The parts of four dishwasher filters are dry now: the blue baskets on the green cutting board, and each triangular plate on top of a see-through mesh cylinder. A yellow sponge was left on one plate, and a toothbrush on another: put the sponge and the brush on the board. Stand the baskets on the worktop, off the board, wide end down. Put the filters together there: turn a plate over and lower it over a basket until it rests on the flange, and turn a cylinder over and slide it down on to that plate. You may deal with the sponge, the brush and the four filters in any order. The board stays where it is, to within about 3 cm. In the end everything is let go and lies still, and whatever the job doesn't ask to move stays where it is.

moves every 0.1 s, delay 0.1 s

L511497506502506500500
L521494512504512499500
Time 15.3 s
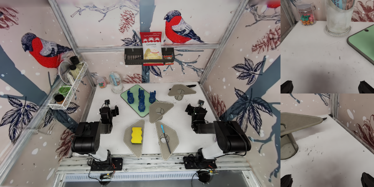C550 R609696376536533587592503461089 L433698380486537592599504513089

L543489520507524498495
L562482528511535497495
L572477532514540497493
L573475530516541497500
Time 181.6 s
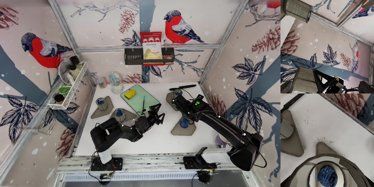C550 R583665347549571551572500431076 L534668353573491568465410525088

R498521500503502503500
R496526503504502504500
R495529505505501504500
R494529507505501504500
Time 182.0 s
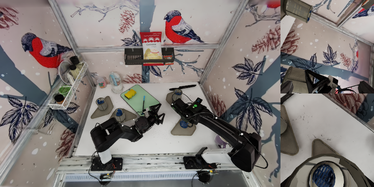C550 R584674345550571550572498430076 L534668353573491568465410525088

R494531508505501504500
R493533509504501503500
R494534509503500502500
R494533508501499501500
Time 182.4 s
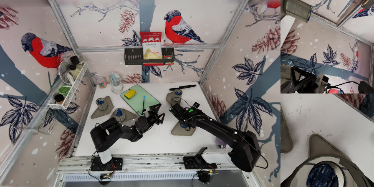C550 R584685345550571550572498430076 L534668353573491568465410525088

R495529507
R496523506502499502500
R496516506503499502500
R497512505503500502500
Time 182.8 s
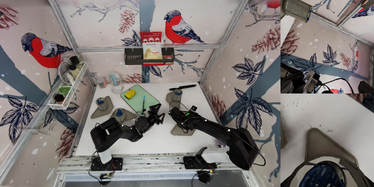C550 R584694345550571550572498431076 L534668353573491568465410525088

R497507505
R497504505
R498503505
R498503504
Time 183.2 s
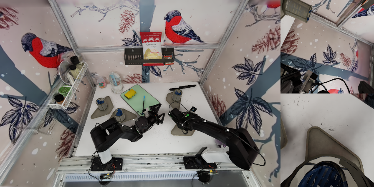C550 R584694346549570551572500431076 L534668353573491568465410525088

R499503503
R499503502
R499502502499500500514
R500501501499500500513
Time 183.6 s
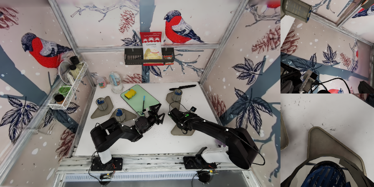C550 R583695346549570551572500431083 L534668353573491568465410525088

R500500501500500500510
hold
hold
hold
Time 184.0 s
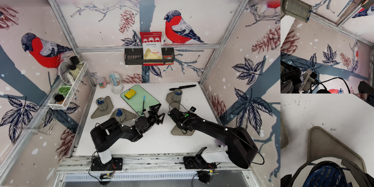C550 R583695346549570552572500431088 L534668353573491568465410525088

R497490496500497501500
R493480492500495501500
R487469483500489501500
R481461476500484501500
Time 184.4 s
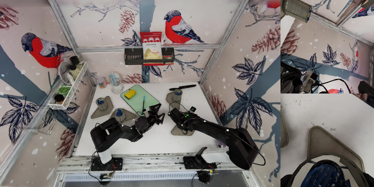C550 R581692345547570554575500434088 L534668353573491568465410525088

R481464475499483500500
R484471476498485499500
R489483482497490498500
R492490487498493498500
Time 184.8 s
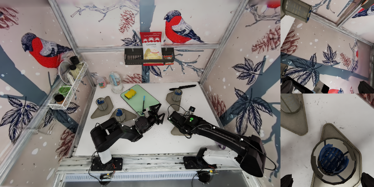C550 R574683339535570562586502449088 L534668353573491568465410525088

R497494493499497499500
R499494496
R500494498
R500494499
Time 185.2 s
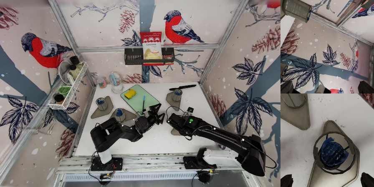C550 R573683337535571562588499452088 L534668353573491568465410525088

R500494499
R500494499
R500494499
R500495499
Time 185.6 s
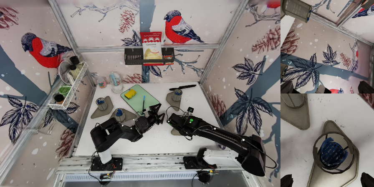C550 R573682337535570562588499452088 L534668353573491568465410525088

R500497500
hold
hold
hold
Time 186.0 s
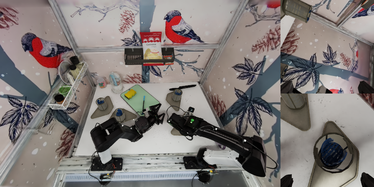C550 R573681337534570562587500451088 L534668353573491568465410525088

hold
hold
hold
hold
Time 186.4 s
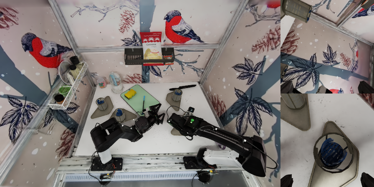C550 R573681337534570562587500451088 L534668353573491568465410525088

hold
hold
hold
hold
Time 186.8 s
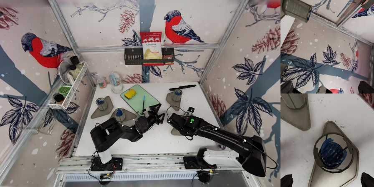C550 R573681337534570562587500451088 L534668353573491568465410525088

hold
hold
hold
hold
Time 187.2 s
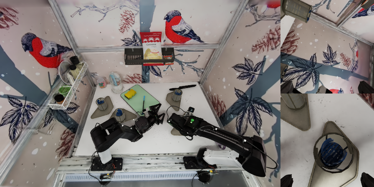C550 R573681337534570562587500451088 L534668353573491568465410525088

done
